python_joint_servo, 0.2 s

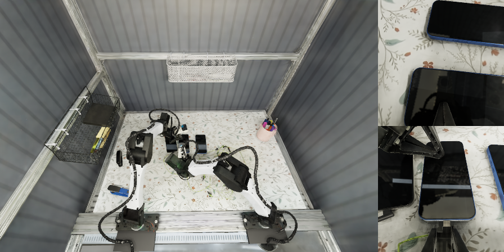R joints 60 134 86 -7 46 42, 359 88 15, 81 -1 -59, 3 -100 5, 18. L joints -11 137 103 -38 39 65, 484 103 23, 11 -66 -74, -99 -14 -2, 0. Camera -117 54 894, 63 0 -77, -1 -100 -1
right.servo_j([1.049, 2.340, 1.507, -0.131, 0.801, 0.737])
right.gripper.move(0.018)
left.servo_j([-0.183, 2.395, 1.804, -0.665, 0.686, 1.127])
left.gripper.move(0.000)

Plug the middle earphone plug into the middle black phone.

right.servo_j([1.032, 2.344, 1.522, -0.155, 0.776, 0.735])
right.gripper.move(0.000)
left.servo_j([-0.186, 2.407, 1.796, -0.670, 0.663, 1.132])
